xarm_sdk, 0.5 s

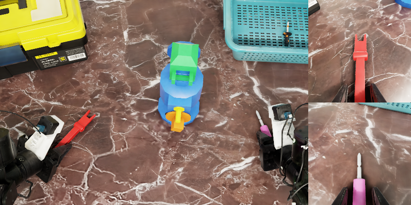R 296 -258 16, 74 17 -65, 23 -97 0, 37. L 279 226 16, 63 -48 -61, -62 -78 -2, 35. Camera 7 -2 857, 41 1 -91, 0 -100 -1
right.set_servo_cartesian([296.1, -258.0, 16.1, 179.8, -49.6, 13.2])
right.set_gripper_position(338)
left.set_servo_cartesian([279.4, 226.5, 16.3, -178.2, -52.4, -39.9])
left.set_gripper_position(318)

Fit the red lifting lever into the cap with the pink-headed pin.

right.set_servo_cartesian([295.4, -257.6, 16.2, 180.3, -49.2, 12.9])
right.set_gripper_position(0)
left.set_servo_cartesian([279.8, 226.5, 16.6, -178.1, -52.5, -40.0])
left.set_gripper_position(0)
